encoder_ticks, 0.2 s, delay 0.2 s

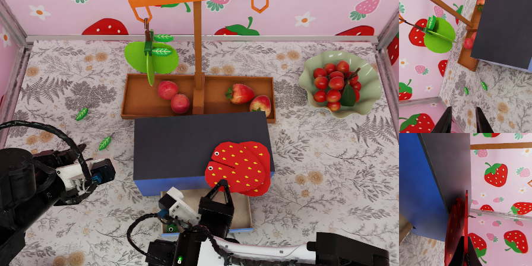R joints 80 106 69 -69 76 16, 211 -47 171, 94 -24 -24, 23 -6 97, 3. L joints -17 43 51 -43 3 63, 244 225 262, 77 -28 -57, -64 -29 -71, 30. Camera 5 -6 867, 43 1 -90, 0 -100 -1
2955,3251,2832,1263,2910,2231,3,1859,2538,2630,1555,2077,2765,30

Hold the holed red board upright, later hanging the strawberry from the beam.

2956,3252,2838,1255,2909,2242,0,1859,2538,2630,1555,2077,2765,30
